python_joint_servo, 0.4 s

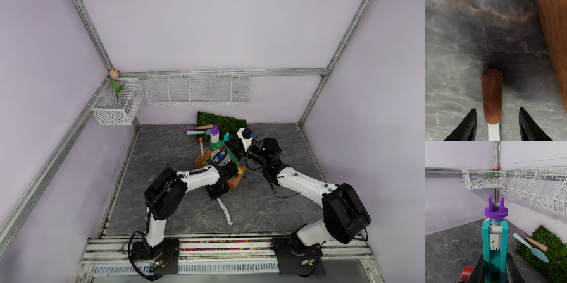R joints 30 85 51 36 -29 0, 367 -18 293, 55 84 1, 84 -55 0, 21. L joints -55 111 76 -52 -3 -79, 235 32 29, 4 0 -100, 48 -88 2, 45. Camera -113 59 888, 63 -1 -78, -2 -100 0
right.servo_j([0.525, 1.490, 0.883, 0.632, -0.498, -0.004])
right.gripper.move(0.021)
left.servo_j([-0.953, 1.943, 1.321, -0.904, -0.052, -1.377])
left.gripper.move(0.045)

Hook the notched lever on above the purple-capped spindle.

right.gripper.move(0.014)
left.servo_j([-0.946, 1.952, 1.283, -0.871, -0.044, -1.371])
left.gripper.move(0.046)
